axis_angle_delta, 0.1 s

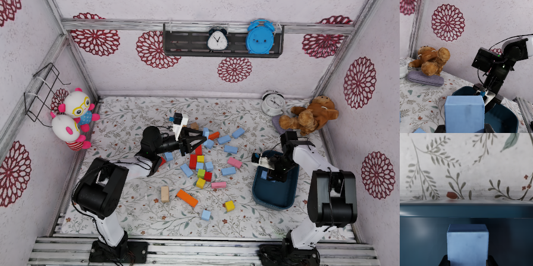R 296 -270 47, 6 22 -97, 94 -34 -2, 28. L 355 14 238, 23 -97 6, -92 -20 33, 28. Camera -146 18 981, 57 1 -82, 2 -100 1

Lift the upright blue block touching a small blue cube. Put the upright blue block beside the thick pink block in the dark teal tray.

right position: 0.3 0.0 -1.0; rotation: 0.68 -0.73 0.00 1.5; gripper: 2.2
left position: -1.7 -1.5 2.9; rotation: -0.47 -0.66 -0.59 7.6; gripper: 2.2
